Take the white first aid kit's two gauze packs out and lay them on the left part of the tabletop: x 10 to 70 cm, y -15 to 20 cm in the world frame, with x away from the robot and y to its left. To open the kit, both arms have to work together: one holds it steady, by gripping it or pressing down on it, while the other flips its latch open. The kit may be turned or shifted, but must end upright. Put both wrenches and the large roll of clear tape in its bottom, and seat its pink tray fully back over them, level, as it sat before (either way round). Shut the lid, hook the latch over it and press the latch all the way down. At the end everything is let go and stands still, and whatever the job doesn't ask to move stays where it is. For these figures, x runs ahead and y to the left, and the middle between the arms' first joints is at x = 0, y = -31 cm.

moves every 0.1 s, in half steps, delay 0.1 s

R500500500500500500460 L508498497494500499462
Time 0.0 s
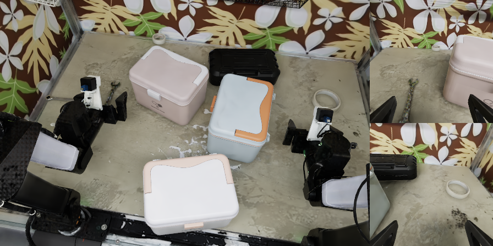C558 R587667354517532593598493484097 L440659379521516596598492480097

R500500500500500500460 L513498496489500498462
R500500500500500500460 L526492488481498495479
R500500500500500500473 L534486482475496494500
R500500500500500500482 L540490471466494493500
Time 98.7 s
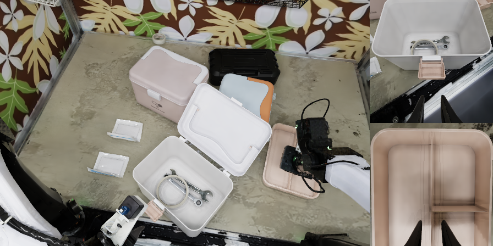C558 R577684329514592536594499467030 L471656283547568556576501435024

R502522498
R500520490
R500520486
R499520484
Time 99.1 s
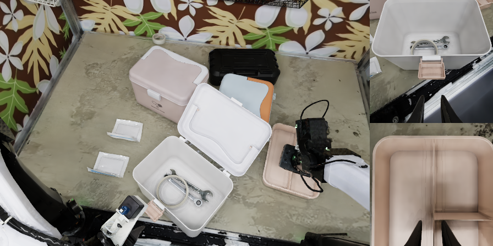C558 R577685331513591539594500467030 L471656283548568556576501435024

R499520484
R499520482
R499516484
R500510490
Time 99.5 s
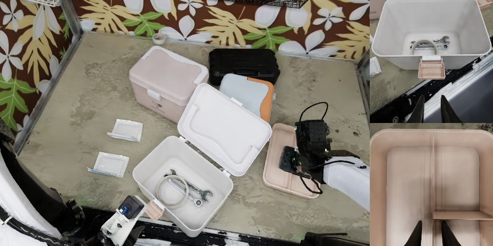C558 R577687329513592537594499467030 L471656283548568556576501435024

R499504496
hold
hold
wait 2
R500500500500500500470
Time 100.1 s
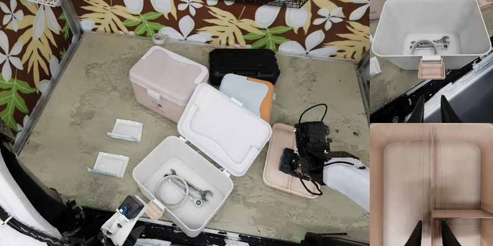C558 R577687329513592537595499467030 L471656283548568556576501435024

R500500500500500500470
R500500500500500500488
hold
hold
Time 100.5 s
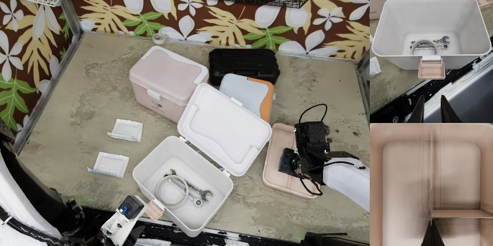C558 R577687329513592537595499467002 L471656283548568556576501435024

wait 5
R500484500
R500470500
R502428498502500498498
R504386497506500497498
R507350491518504497499
R512340474524506496498
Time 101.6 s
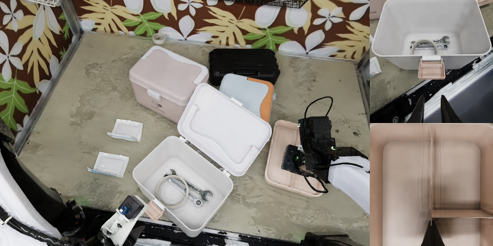C558 R578674329513590540595501467002 L471656283548568555576501435024

R507350446525508502499
R501358435525510506498
R487366433527510514498
R475370433528510522498
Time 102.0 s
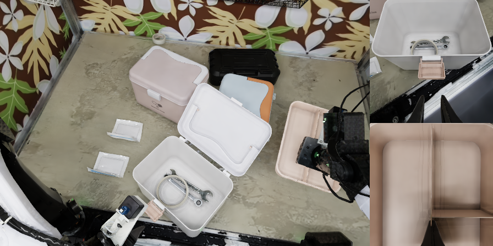C558 R578651323513582555594508466002 L471656283548568555576501435024

R457380436527504530498
R445386438524498537498
R427390439520480537498
R413390441518466536499
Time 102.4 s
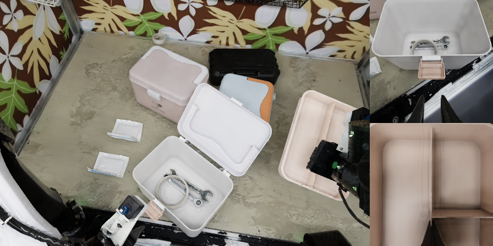C558 R570633314500574568593526472002 L471656283548568555576501435024

R389398443514438522498
R373404446512418512499
R361428458510406496499
R358452473507402483498
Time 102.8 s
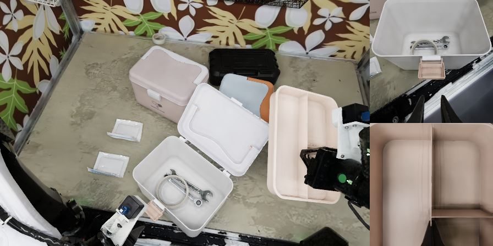C558 R550619306466569564593534514002 L471656283548568555576501435024

R360488487504414473498
R368508498501426471498
R375526505500444474498
R378532512500456478498
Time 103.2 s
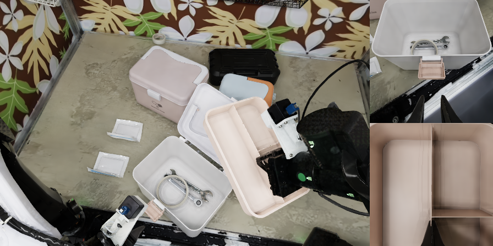C558 R529625303458582540584519551002 L471656283548568555576501435024

R378542512503462479498
R381550516505466479498
R389552514509470480499
R393556516511470482498
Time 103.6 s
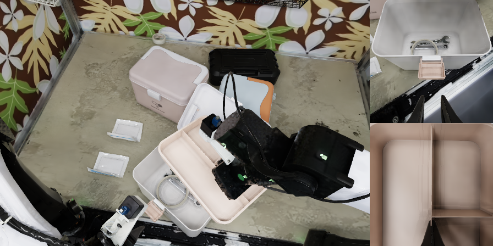C558 R511640303469592525574507567002 L471656283548568555576501435024

R413550514512478490498
R430542516514484498499
R454522516513492506498
R474518512511496506498
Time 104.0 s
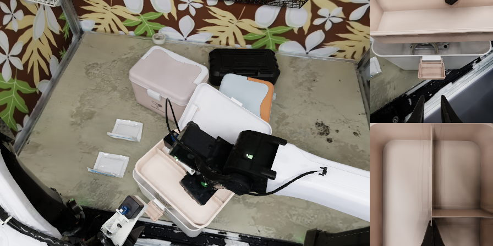C558 R501651304474594523567501574002 L471656283548568555576501435024

R486506511509498505498
R487498508509500505498
R487490508507500505498
R489490506507500505498
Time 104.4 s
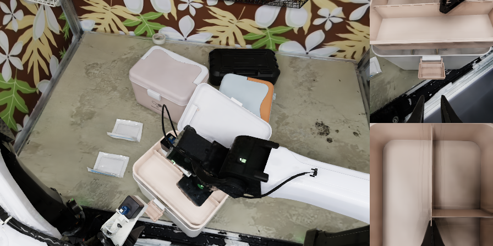C558 R500653304473593524567500575002 L471656283548568555576501435024

R492492503507500503498
R492492503505500503498
R494494503
R496494503
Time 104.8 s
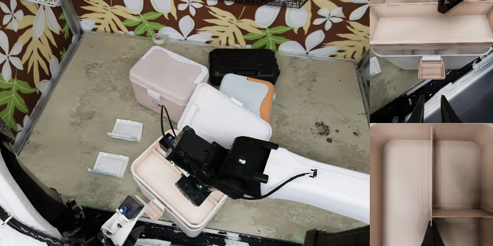C558 R500653305472593525566499575002 L471656283548568555576501435024

R498494502
R498496500
R498496500
R498496500
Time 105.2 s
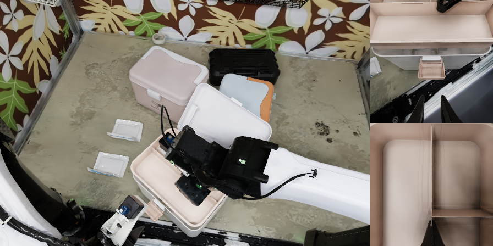C558 R499653305472592526566499575002 L471656283548568555576501435024

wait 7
R498502498502498502498
R497508496503498504498
R499514496
R504522497
R506526497
R504526499
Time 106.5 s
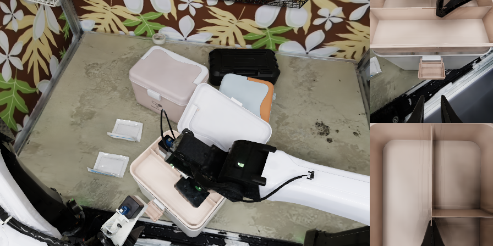C558 R499656305471592526566499575002 L471656283548568555576501435024

R502526500
R502526500
R502528500
R502530500
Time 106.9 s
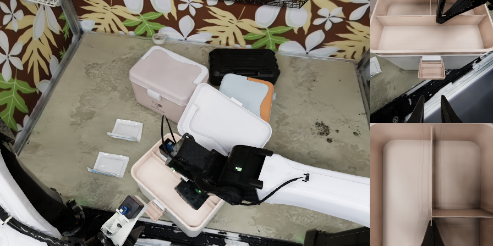C558 R499659304471592526566500575002 L471656283548568555576501435024

R502522500
R502512502
R502508502
R504510499
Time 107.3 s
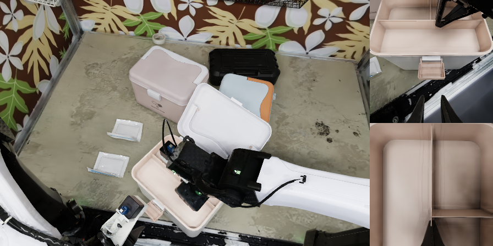C558 R499661305470591527566500575002 L471656283548568555576501435024

R506510499
R504510499
R504508499
R504504499
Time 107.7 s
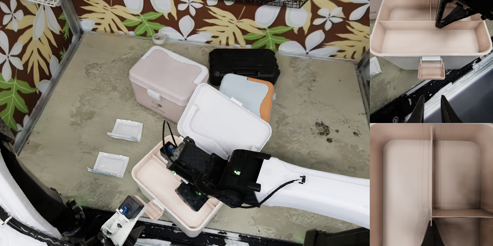C558 R499662304470592527566500575002 L471656283548568555576501435024

R504504499
R504504499
R504504499
R502504500
R502504500
R504504499
R502504500
R502504500
R502504500
R502504500500500498540
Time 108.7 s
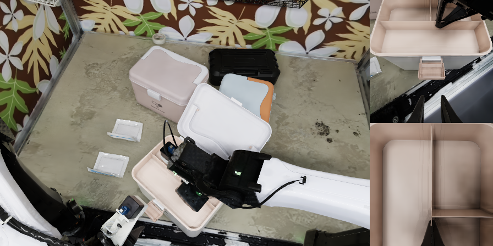C558 R499661304470591527566500575002 L471656283548568555576501435024

R502504500500500498540
R502500500500500498540
R500498500500500500523
R500498500500500500516
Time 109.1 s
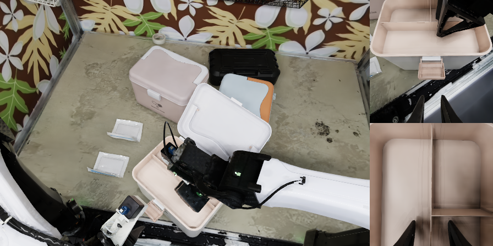C558 R499662304470592527566499575059 L471656283548568555576501435024

R500498500500500500505
hold
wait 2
R502476498
R504454497
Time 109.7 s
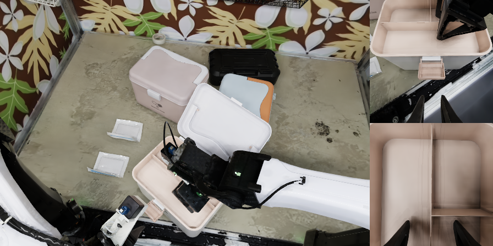C558 R500662304471592527566499575064 L471656283548568555576501435024

R509426494498502502500
R515406493497504507500
R556404485483516521500
R594406478469528534500
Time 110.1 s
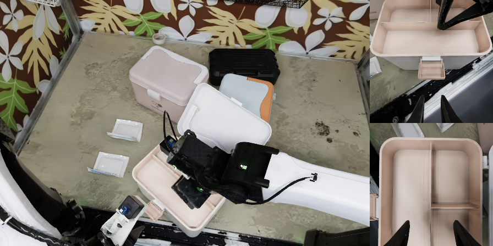C558 R500651304468591527566501575064 L471656283548568555576501435024

R634420474456546552500
R650440463448556563500
R637472459450556565500
R609484462459552568500
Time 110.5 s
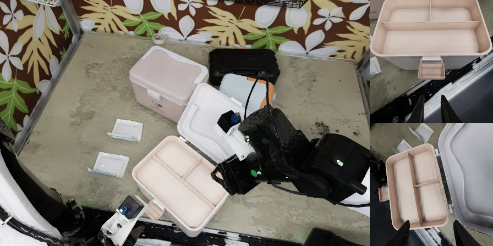C558 R526638305450582529581533548064 L471656283548568555576501435024

R575498477474544565500
R558506494486538561500
R541506513506528560500
R534504531522520557500
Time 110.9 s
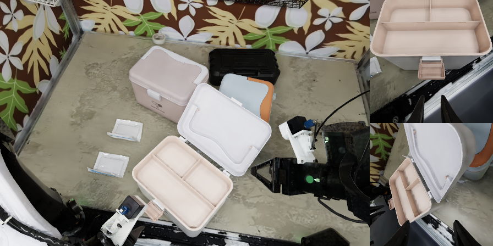C558 R542640306440568542579559517064 L471656283548568555576501435024

R524496547551500550500
R518482560574484544500
R502470550580470529500
R490456536580462515500
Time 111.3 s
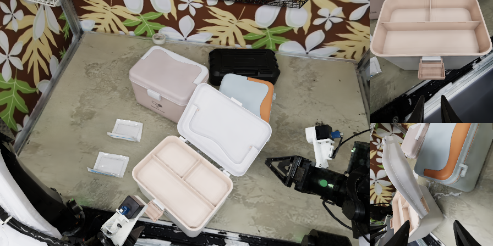C558 R550647315434545560567571520064 L471656283548568555576501435024

R481446517562464506500
R483456507543474503500
R488470500527484504500
R489480496517488503500
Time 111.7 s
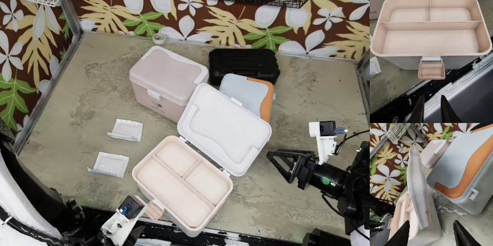C558 R548642318426531560563565544064 L471656283548568555576501435024

R491488493511490504500
R493488493509492503500
R493492495507494503500
R495496497
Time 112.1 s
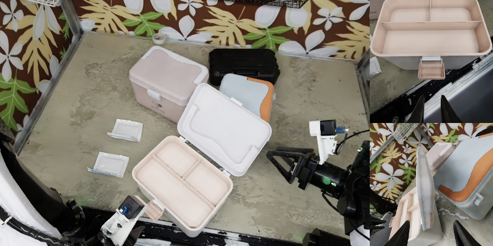C558 R547640317424528559560563548064 L471656283548568555576501435024

hold
hold
hold
hold
